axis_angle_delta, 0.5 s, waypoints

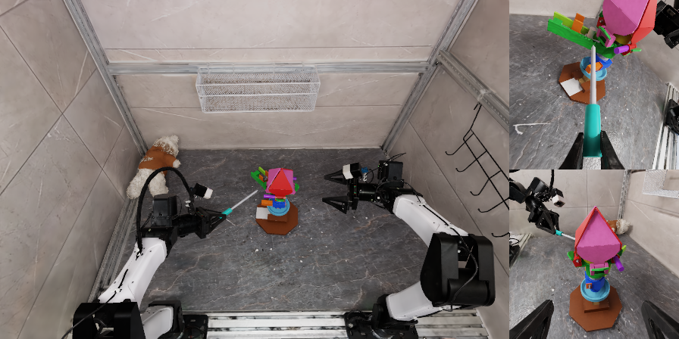R 347 -171 237, 25 95 -17, 97 -25 1, 86. L 282 171 181, 43 -81 -40, -67 -58 45, 15. Camera -122 67 897, 64 -1 -77, -1 -100 0

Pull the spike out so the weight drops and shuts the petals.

right position: 0.0 0.0 0.0; rotation: 0.19 0.81 0.56 0.1; gripper: 8.6
left position: 8.5 0.8 -11.5; rotation: 0.66 -0.49 0.57 27.9; gripper: 0.0
